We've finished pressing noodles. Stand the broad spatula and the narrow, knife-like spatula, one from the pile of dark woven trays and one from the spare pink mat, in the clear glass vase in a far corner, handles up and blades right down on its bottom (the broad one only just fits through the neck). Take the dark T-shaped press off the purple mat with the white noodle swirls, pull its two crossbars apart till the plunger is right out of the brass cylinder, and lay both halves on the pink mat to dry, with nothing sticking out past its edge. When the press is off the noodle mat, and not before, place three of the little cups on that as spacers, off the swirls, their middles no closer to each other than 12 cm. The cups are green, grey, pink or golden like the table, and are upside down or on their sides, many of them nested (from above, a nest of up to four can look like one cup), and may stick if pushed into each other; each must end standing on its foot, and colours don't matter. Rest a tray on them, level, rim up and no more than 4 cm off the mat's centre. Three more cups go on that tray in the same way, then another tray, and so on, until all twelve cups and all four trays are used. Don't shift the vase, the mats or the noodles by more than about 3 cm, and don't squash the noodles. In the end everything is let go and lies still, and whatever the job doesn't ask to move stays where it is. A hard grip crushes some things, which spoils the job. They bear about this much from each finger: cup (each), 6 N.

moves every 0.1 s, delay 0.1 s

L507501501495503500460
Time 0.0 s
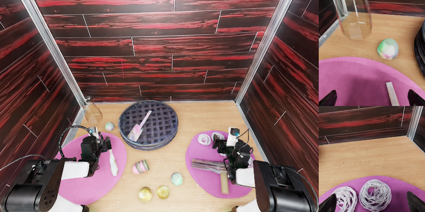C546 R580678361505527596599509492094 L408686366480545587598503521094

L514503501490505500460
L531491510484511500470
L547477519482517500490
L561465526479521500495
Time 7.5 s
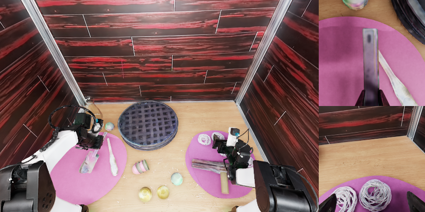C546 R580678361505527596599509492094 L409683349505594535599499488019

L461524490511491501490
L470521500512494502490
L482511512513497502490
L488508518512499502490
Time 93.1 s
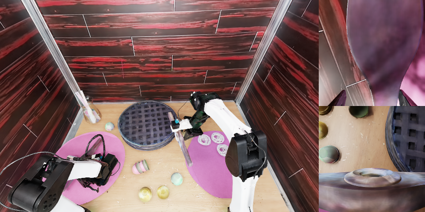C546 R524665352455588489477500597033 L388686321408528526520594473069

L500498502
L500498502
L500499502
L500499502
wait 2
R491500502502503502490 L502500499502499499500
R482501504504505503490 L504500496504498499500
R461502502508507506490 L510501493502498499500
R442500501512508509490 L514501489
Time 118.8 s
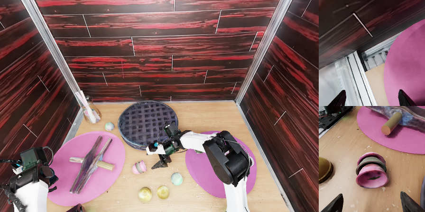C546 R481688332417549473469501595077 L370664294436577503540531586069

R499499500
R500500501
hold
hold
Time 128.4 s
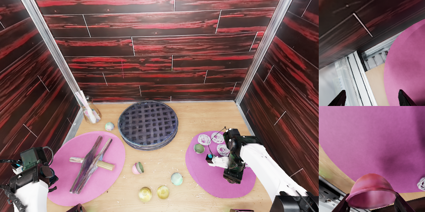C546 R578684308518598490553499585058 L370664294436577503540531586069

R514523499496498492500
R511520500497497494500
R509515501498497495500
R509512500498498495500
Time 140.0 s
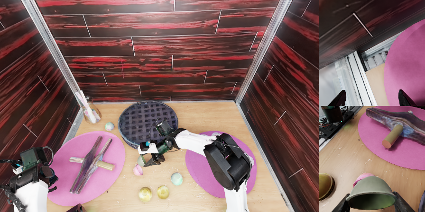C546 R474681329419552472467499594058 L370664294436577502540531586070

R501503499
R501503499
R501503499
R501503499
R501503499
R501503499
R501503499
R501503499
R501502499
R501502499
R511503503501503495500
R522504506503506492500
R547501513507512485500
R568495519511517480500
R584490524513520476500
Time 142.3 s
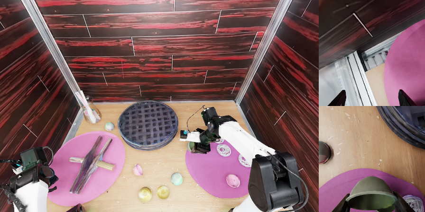C546 R543675345466593515518491598058 L370664294436577502540531586070

R600509516492513466500
R600514514488511466500
R600513513486509467500
R599510514485507468500
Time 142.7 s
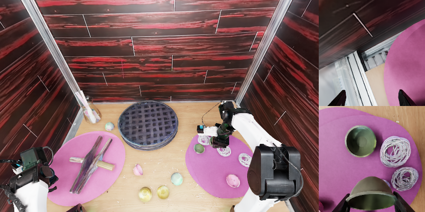C546 R573678352496599510531492595058 L370664294436577502540531586070

R598508516484506470500
R585511514485505475500
R571514511486504480500
R547520503489502486500
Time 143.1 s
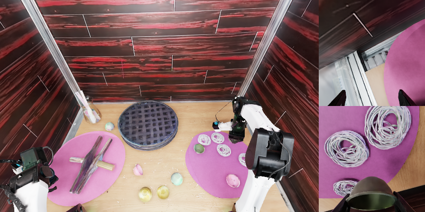C546 R597681358516599499538494592058 L370664294436577502540531586070

R529523501492500490500
R515523497495499493500
R510523498496499494500
R507522497496499495500
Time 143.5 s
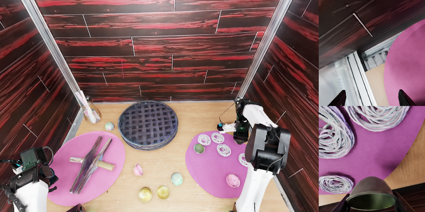C546 R605687358522597494539497592058 L370664294436577502540531586070

R507519498496499496500
R506515498497499496500
R506513497496499496500
R506510497496499496500
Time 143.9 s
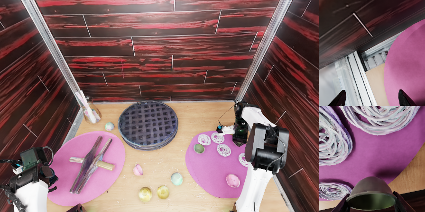C546 R605691358523597493539497592058 L370664294436577502540531586070

R505508497496499496500
R505507496496499497500
R505507496496499497500
R505507495496499497500
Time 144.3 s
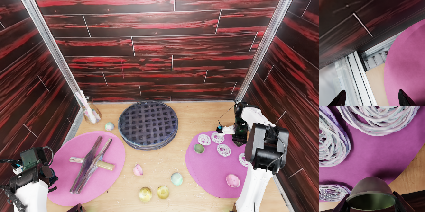C546 R606691359523597494539496592058 L370664294436577502540531586070

R505507495495499497500
R504507495496499497500
R503504497497499498500
R502500498498499499525
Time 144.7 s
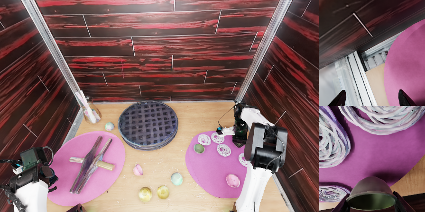C546 R607694358525596491538499592058 L370664294436577502540531586070

R501499499499500499525
R500499500500500500514
hold
hold
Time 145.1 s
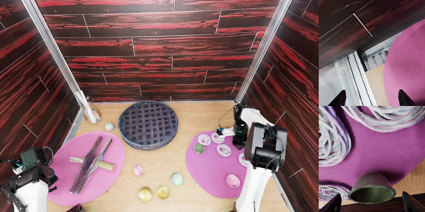C546 R607693357526596490538499592082 L370664294436577502540531586070

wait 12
R499495499
R499491498499500500500
R498481497
R498472498
R491467499500498501500
R485464500502497501500
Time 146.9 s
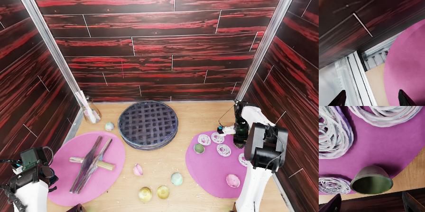C546 R607688358526596489538500592082 L370664294436577502540531586070

R462468499503490503460
R442472499505485505460
R421478497505479507478
R411486494504475508500
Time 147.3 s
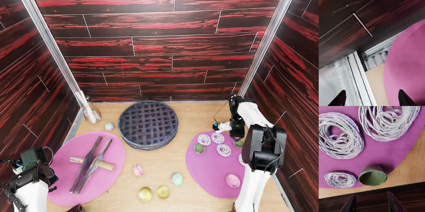C546 R592680360525597497525497597042 L370664294436577502540531586070

R409492493503474509500
R410494495504474509500
R411495497504475510500
R412494498504475510500
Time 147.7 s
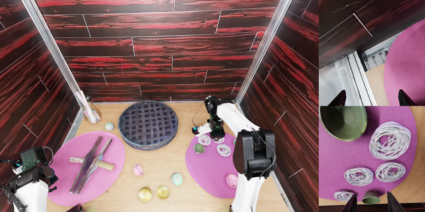C546 R562679359518598504496497600041 L370664294436577502540531586070

R411495498504476511500
R410495500504476511500
R409497502503477511500
R409503501501477510500
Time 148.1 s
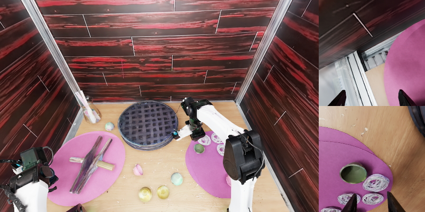C546 R534676359507599511470491595041 L370664294436577502540531586070

R415506500499478509500
R421505499499480508500
R441502499500485507500
R458501498500489505500
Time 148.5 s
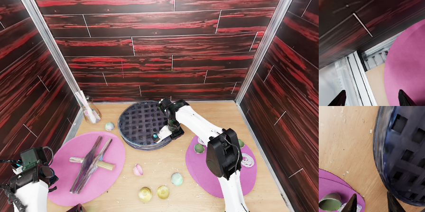C546 R507677361496599514450486586041 L370664294436577502540531586070

R479502497499494503500
R490502499499497502500
R496504498
R497504499
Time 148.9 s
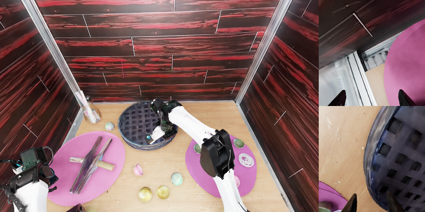C546 R503676361494599514447485583041 L370664294436577502540531586070

R497505499
R497504499
R498504499
R499504499
R500504499
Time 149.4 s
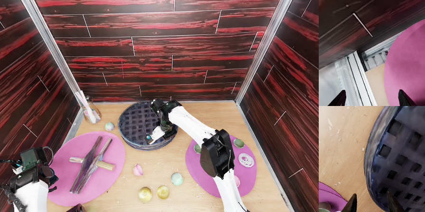C546 R502676361493599513446485583041 L370664294436577502540531586070

R500504499
R500503500
R500502500
hold
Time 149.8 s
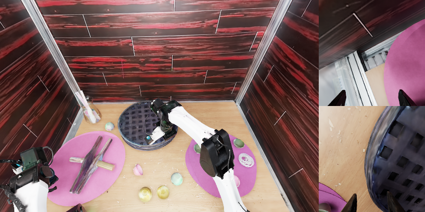C546 R502677360493599512446486583041 L370664294436577502540531586070

hold
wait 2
R499503502500500500492
R498507503501500501492
R497514503
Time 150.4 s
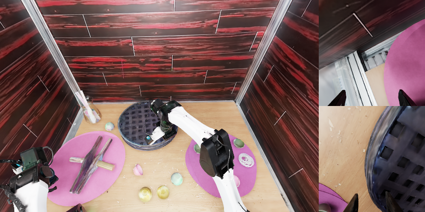C546 R502678360493599512446486583034 L370664294436577502540531586070

R496520502
R496520503
R496519504
R496515504
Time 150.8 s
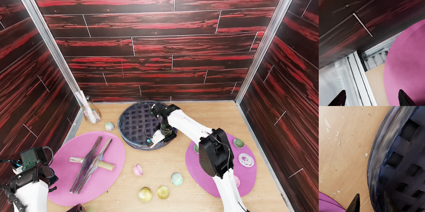C546 R502686360494599511446487583034 L370664294436577502540531586070

R496512504502500501500
R497507503
R497505502
R498503501
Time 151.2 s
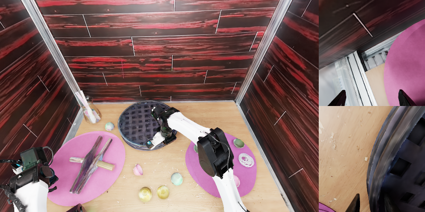C546 R502689360493599512446486583034 L370664294436577502540531586070

R499503501
R499503500
R499502500
R499502500
R499502500
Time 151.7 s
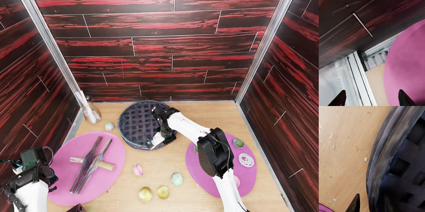C546 R502689360493599512446486583034 L370664294436577502540531586070

R499502500
R499502500
R499502500500500500467
R499502500500500500467
R502501496499500499486
R501500494498499499487
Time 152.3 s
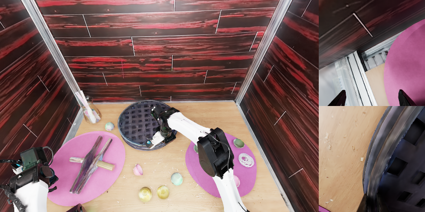C546 R501688361492599514446484583014 L370664294436577502540531586070

R501500494498499499487
R502499495
R503496495
R503494495
R503487494498500499490
R503481494
R502473495
R501468499
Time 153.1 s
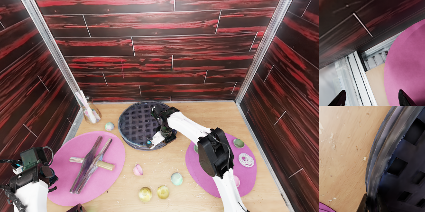C546 R502686360493599511446488583014 L370664294436577502540531586070

R499470501
R496473505503500502490
R495479506504500503490
R495483507505500503490
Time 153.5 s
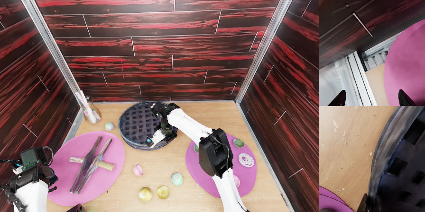C546 R503682358495600508446491584014 L370664294436577502540531586070

R494486507505500503490
R494486508505500503490
R494486508505500503490
R494485509506500504490
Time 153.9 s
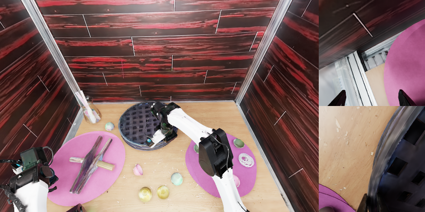C546 R503682358496600507446492584014 L370664294436577502540531586070

R494486509505500503490
R495489507505500503490
R496490506504500502490
R498495503
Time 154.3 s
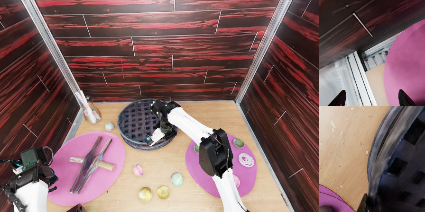C546 R502679360493599510446488583014 L370664294436577502540531586070

R499496501
R499496501
R499496501
R500496501
R500496501
R500497501
R500497501
R500497500
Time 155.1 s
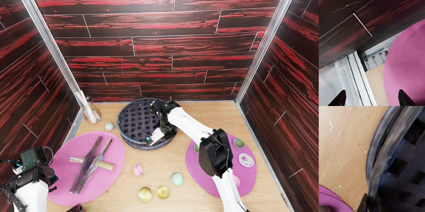C546 R502679360494599511446487583014 L370664294436577502540531586070

R500497500
R500497500
R500497500
R500497500
R500498500
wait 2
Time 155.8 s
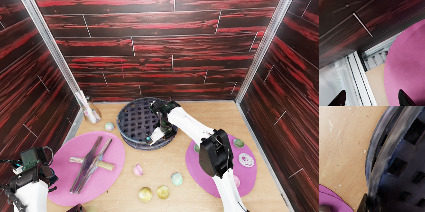C546 R502678360493599512446486583014 L370664294436577502540531586070

hold
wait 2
R503500497501503501490
R506499494502506502490
R515498482502513502490
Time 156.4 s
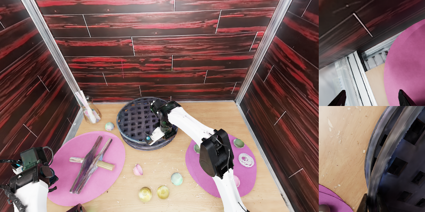C546 R502678360493599513447485583014 L370664294436577502540531586070

R522498474502518501490
R532500461501524501490
R539503453501528501490
R545506447500531500490
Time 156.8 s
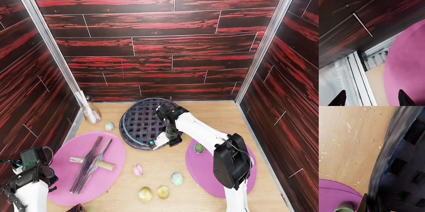C546 R511676346494599515463484591014 L370664294436577502540531586070

R547506447500533500490
R548507448500536500490
R551509448499537499490
R555510448498539498490
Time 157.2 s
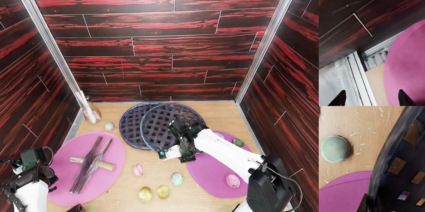C546 R526675326496599517493483598014 L370664294436577502540531586070

R559510448498539496490
R562511450496538495490
R565512452495537494490
R560514462495533493490
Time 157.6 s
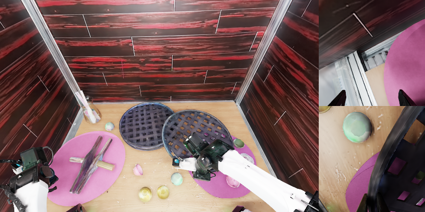C546 R540675310498598519527483595014 L370664294436577502540531586070

R554516468494529492490
R541518477494521492490
R532519483494515492490
R522520488494509492490
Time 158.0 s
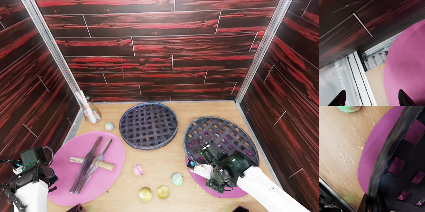C546 R551677303502598518549483586014 L370664294436577502540531586070

R516521493495505492490
R513522495495503493490
R511522498496503493490
R510522499497503493490
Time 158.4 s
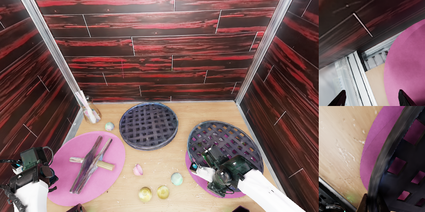C546 R553681301503599516551485585014 L370664294436577502540531586070

R510522499497502494490
R510523498497502493490
R511522498496502493490
R510520497496502493490
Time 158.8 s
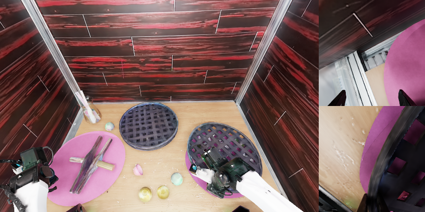C546 R553685301503599516551485584014 L370664294436577502540531586070

R511518497496502493490
R511515497496502493490
R511514496496502493490
R511512496496502493490
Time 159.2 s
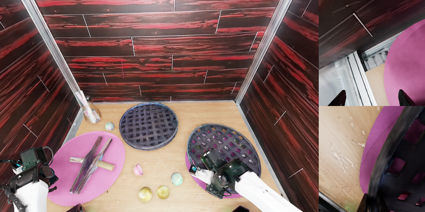C546 R552687302503599516551484584014 L370664294436577502540531586070

R512512495496502493490
R512511495496502493490
R512511495496502493490
R510509495496502494490
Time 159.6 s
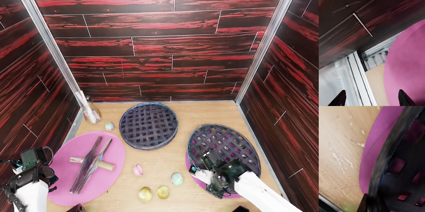C546 R553689301505599515551485585014 L370664294436577502540531586070

R508505497497502495490
R505502499499501497520
R503500499499501498520
R501498498499500500517
